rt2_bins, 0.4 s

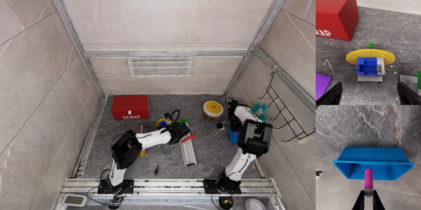R 326 -488 92, -13 -49 -86, 98 -22 -3, 14. L 336 8 123, 76 21 -62, 26 -97 -1, 87. Camera -116 60 901, 64 0 -77, 0 -100 0

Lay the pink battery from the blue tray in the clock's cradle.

0 127 128 127 128 129 128 255 128 128 128 128 128 128 19
